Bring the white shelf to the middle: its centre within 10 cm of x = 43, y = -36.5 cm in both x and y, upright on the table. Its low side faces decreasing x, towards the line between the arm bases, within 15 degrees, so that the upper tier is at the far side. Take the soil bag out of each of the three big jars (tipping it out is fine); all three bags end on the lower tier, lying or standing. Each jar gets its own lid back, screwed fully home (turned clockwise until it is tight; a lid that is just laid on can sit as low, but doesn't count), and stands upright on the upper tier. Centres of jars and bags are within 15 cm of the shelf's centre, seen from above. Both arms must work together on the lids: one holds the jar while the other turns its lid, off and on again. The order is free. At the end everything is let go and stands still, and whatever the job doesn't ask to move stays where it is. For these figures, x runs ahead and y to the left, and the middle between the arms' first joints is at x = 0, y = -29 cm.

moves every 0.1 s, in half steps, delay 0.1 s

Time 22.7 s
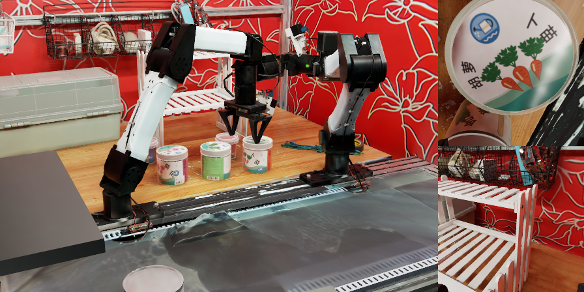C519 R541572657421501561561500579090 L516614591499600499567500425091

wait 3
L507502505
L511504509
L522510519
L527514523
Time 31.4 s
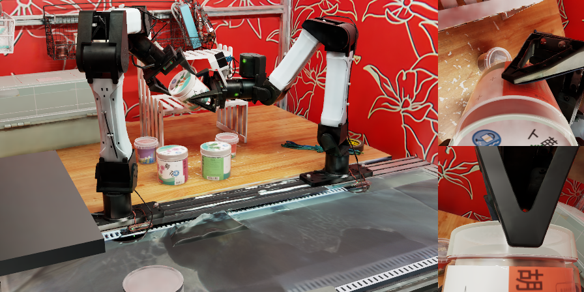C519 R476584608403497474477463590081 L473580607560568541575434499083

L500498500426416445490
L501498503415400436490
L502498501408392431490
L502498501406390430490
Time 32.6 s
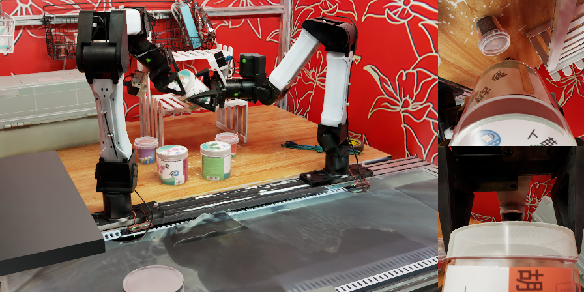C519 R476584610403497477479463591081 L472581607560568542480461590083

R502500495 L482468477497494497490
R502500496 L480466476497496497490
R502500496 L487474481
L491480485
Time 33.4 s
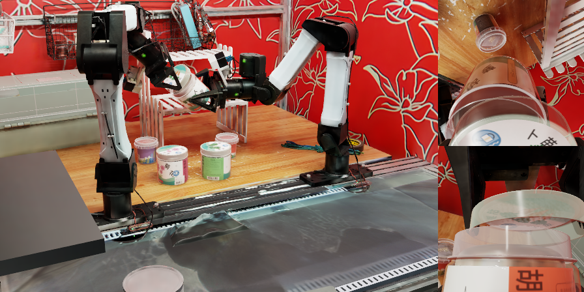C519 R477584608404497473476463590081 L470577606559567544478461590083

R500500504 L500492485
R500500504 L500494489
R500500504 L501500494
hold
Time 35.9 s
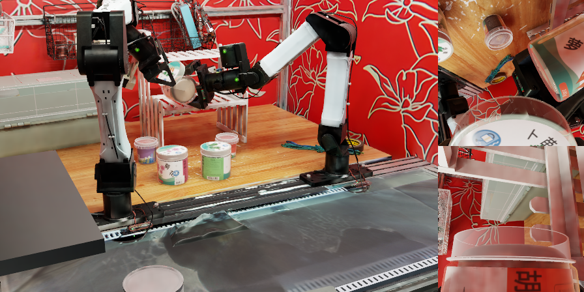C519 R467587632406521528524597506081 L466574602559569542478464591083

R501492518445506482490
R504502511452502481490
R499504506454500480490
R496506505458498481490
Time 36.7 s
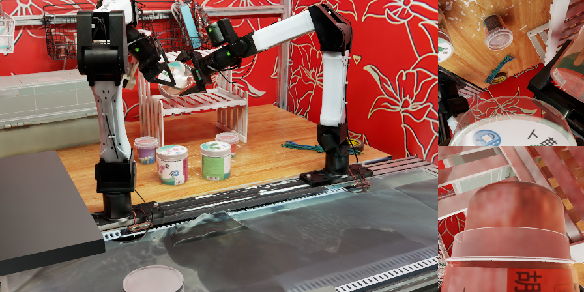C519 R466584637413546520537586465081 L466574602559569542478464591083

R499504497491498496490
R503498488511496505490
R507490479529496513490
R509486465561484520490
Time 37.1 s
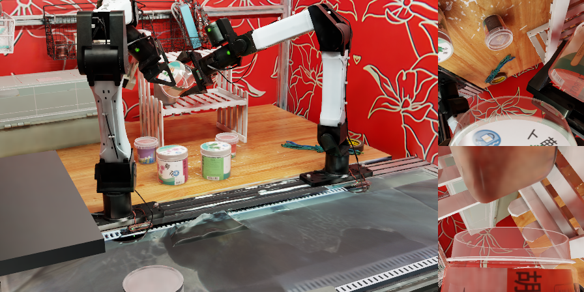C519 R467586636414547519539585463081 L466574602559569542478464591083

R508470453589470526490
R497450457613454530490
R489444465627444530490
R488446464637438527490
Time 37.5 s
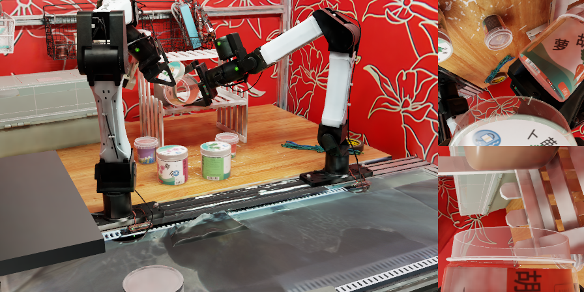C519 R469590629409536519537593500081 L466574602559569542478464591083

R493450456641436527490
R501462448645438529490
R510472448645442529490
R517476446646448531490
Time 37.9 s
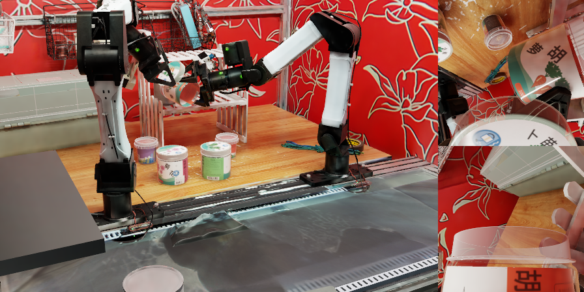C519 R469586623402519506518575563081 L466574602559569542478464591083

R521480443646450536490
R528486442646454540490
R530490441645458544490
R530492448627464543490 L505508504
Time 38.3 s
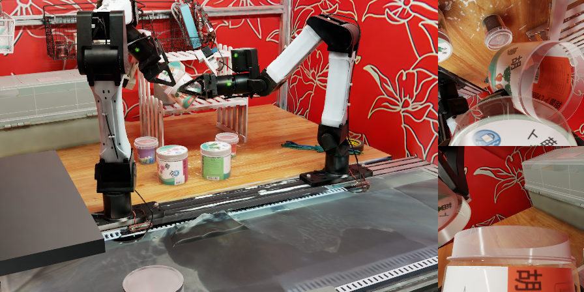C519 R472585615401506490491521597081 L466574602559569542478464591083

R527490453609470539490 L512516507
R521490468575480529490 L517522512
R515494480547488518490 L519526513
R509500489526494511490 L510518511
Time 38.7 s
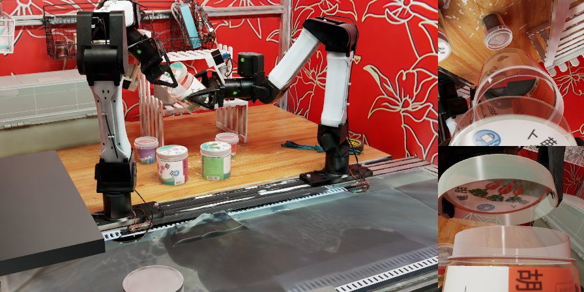C519 R475584609403498477478471593081 L468575603560568542478464591083

R507504494513496506490 L503512508
R505506498507498503490 L500508504
R505508498 L499508502
R503510499 L500508500
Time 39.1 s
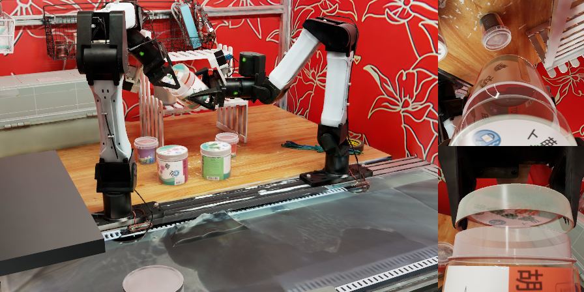C519 R476583608403496475478463590081 L469576604560568542477464590083

R502508501 L501508498
R499506502 L501508498
L501504498
hold
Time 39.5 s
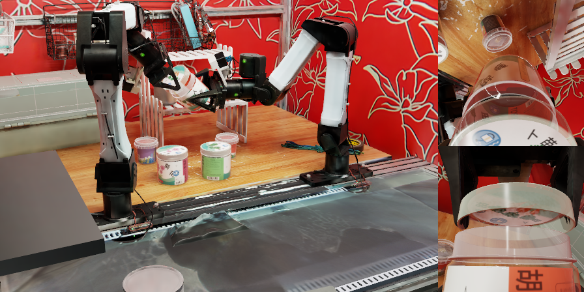C519 R476584608403496475478462590081 L469577604559569542477464591083

hold
hold
L503500499
L504502500
L510508502499502497490
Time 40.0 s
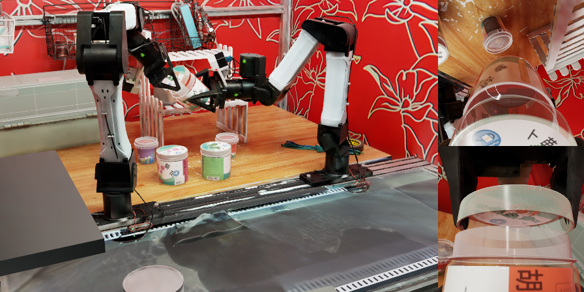C519 R476584608403496475478462590081 L469577604559569542477464591083

L512510503
L514514508
L517518512
L516516514
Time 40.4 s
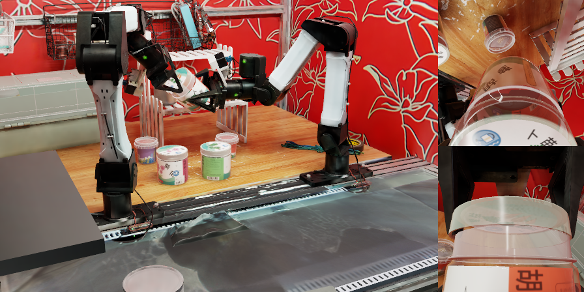C519 R476584608403496474478462590081 L471579604560569541478464591083

L512516512
L507508510
L504504506
L500502504
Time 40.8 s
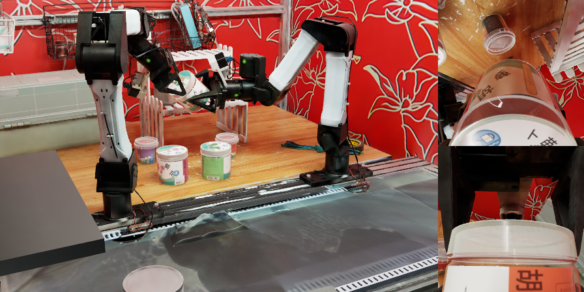C519 R476585608404496474477463590081 L473581605560569541478465591083

L500502504
L500502504
L500502504
L500502504
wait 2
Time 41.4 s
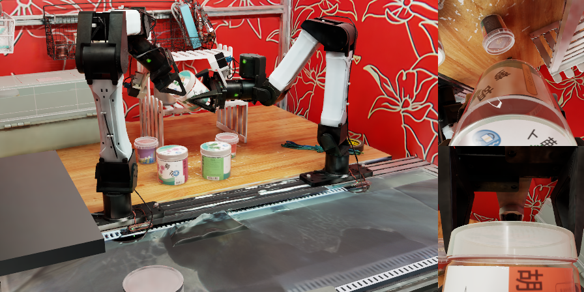C519 R476584608403496474478463590081 L473581606560569541478464591083

hold
hold
L501502498508512506490
L501500498519524513490
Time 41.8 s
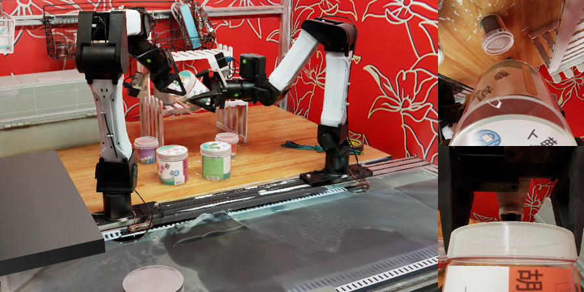C519 R476585609403496475478463590081 L473581606560568542478464591083

L501500498542550529490
L501500498560572542490
L501500498575588553490
R501496498 L502498496582598558490
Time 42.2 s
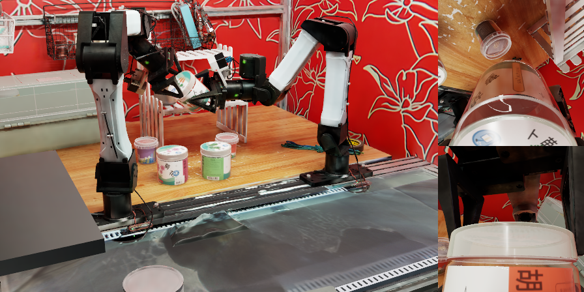C519 R476585609403497475478463590081 L473582606560569541503447585083

R501494498 L502496496586602562490
R501492498 L502496496588604563490
R501492498 L502496495581596560490
R501492498 L500496496574588555490
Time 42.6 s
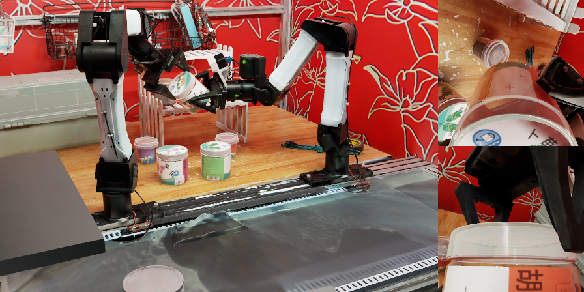C519 R476585609403497475478463590081 L473581607560568541551427546083

R501492498 L501496494560574546490
R501494498 L499498493551564542490
R501494498 L499500493538550532490
R501494498 L499500493530540526490
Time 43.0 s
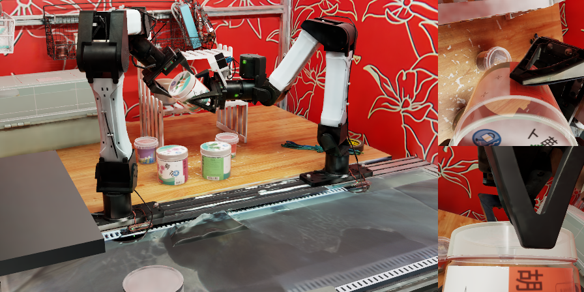C519 R476585609403497475478462590081 L473581608561568541573432505083

R501496498 L499500493520528520490
R501496498 L500502491513520515490
R502496496 L500502491511518514490
R500498496 L498502490510516513490
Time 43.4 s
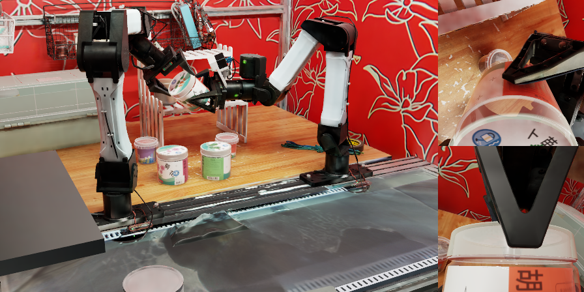C519 R476585609403496476479461590081 L473580608561568541576435495083

R500498496 L499502488510516513490
R502498496 L499502488510516513490
R502498496 L500502491510516513490
L500504491510516513490
L500504491510516513490
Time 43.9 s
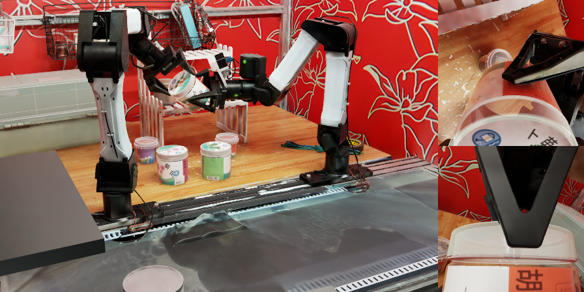C519 R476584609403496476480461590081 L473580608561568541576436495083

L500504491510516511490
R501500498495498496490 L501504494510514511490
R501502498495498496490 L501504494509514509490
R501502498493498495490 L501504494509512509490
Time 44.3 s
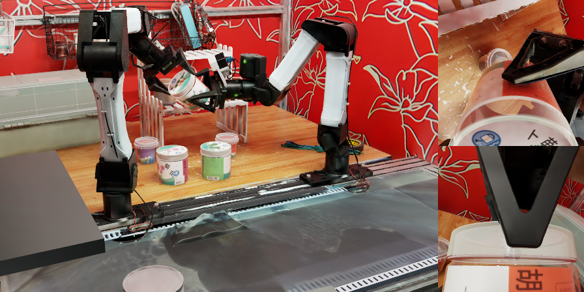C519 R476584609403496476480459589081 L473580608561568541577436493083

R501504498493498497490 L500506496509512509490
R499504497493496497490 L500506496508512508490
R499504497493498497490 L500506496508512508490
R499504497493498497490 L500506496509512509490
R499504497493498497490 L500506496509512509490
R500504500493498497490 L500506496509512509490
R498502499493498497490 L500506496509512509490
R498502499495498498490 L499504497506508507490
R500500500498500499490 L501502498503504503490
L500502500504502502490
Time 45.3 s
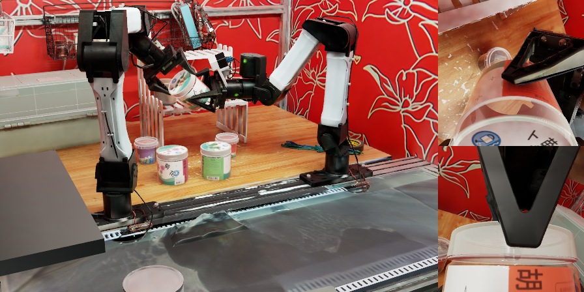C519 R476584609403496476479459589081 L473580607561569540576436494083

R499500502502502501490 L499500502502500501490
R499500502504502502514
R498500504504502502511
R499500508510506502508 L500500504
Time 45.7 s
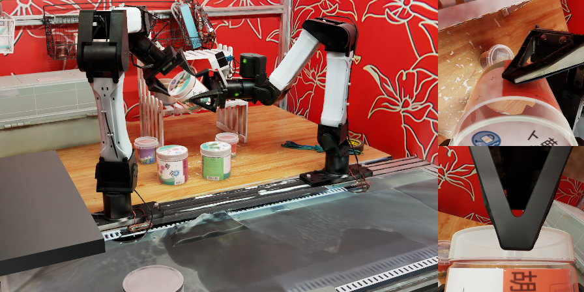C519 R477584607404496472475467591087 L473581606560571538578438491083

R497502516525512509500 L498490514500490491490
R498502519531514509500 L500488515497486488490
R499502517533514510500 L500488515497484488490
R502502516533512510500 L502488514495486487490
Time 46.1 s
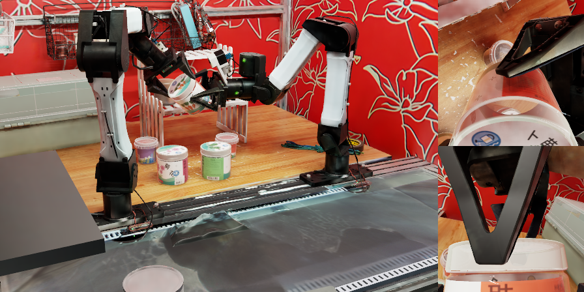C519 R477584607404496471473473592090 L473581606559572538580441486083

R505502513529510508500 L502490510494488489490
R530504511526510505500 L502494505488482488490
R551508514524510504500 L503498503479476488490
R565516507524526491500 L505508504458454486490
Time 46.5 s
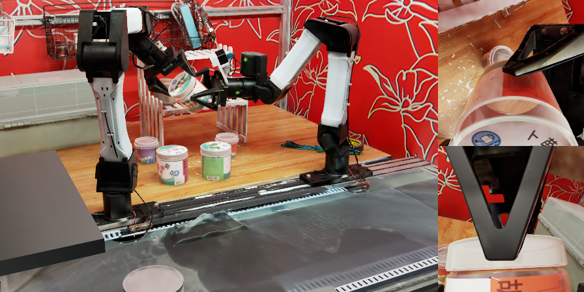C519 R478583609403496475477470593090 L473581607559570539578438492083

R563522495522538479500 L504516506437432483490
R556530483520556465500 L504518506423408481490
R545544478517568453500 L501520503414392482490
R532572492512574442500 L496522498412382485490
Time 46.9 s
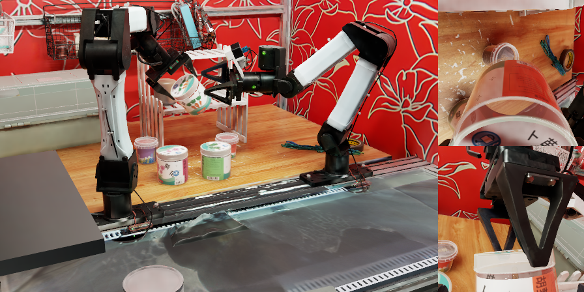C519 R489577605400499492493467594090 L475583608554576536569435532083

R526594516509578434500 L491524496413376488490
R506594542512566442500 L486522492429394493490
R492570553517550457500 L483520488444414497490
R485546550518532473500 L482512486464442502490
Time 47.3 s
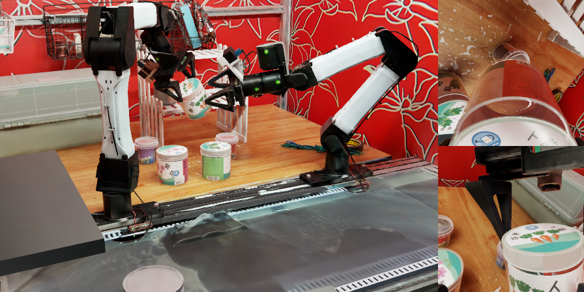C519 R490585600404522519512470595090 L476586609543585531536452580083

R482528536520516485500 L486506487479464504490
R486506518518504493500 L490504489487478505490
R487492510519500497500 L491502490491486505490
R489484506520498500500 L491500490491492505490
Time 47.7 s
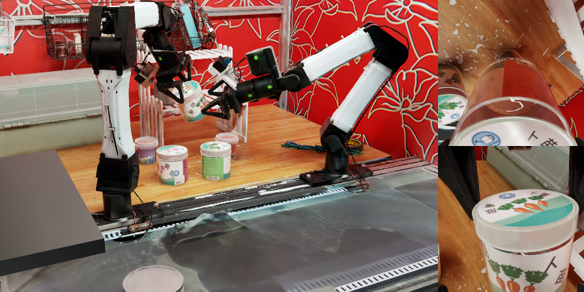C519 R489592605410531530520469593090 L475587609539587530521460589083

R489482504520496500500 L493500490493494506490
R490484502520496500500 L495500491496496505490
R490484502520494500500 L496502494
R490486502518494499500 L497502497
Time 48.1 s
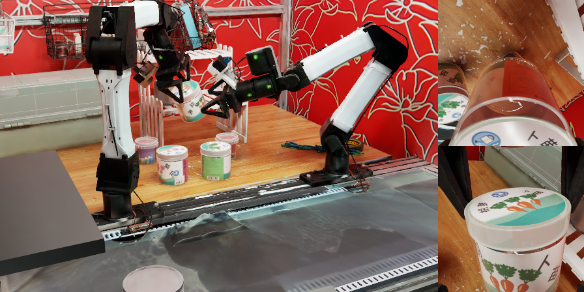C519 R489591606410530531521468592090 L475587608536588529519462591083

R493490501516496498500
R496494498512496497500
R500500500510496498500
R500502500505498498500
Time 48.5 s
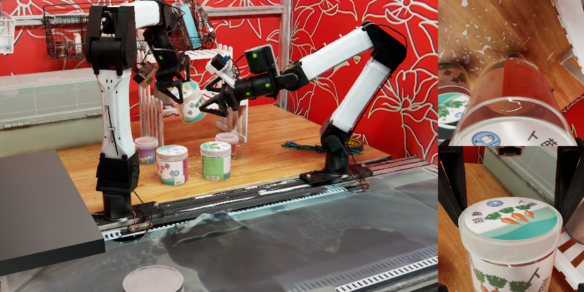C519 R488589606409528531519463591090 L474587607536589528519463591083

hold
R501504498
R501504498
R493506501
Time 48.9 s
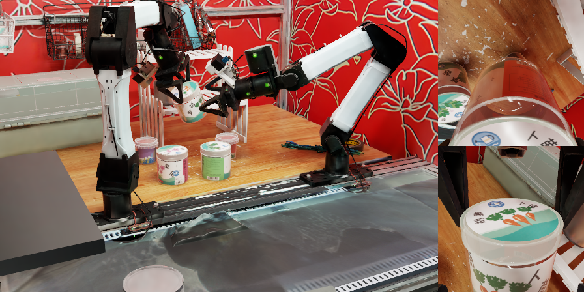C519 R488589606409528531519461590090 L474587607536589529519463591083

R482508505498498504500
R462512512
R447510516499498508500
R444504519499498508500
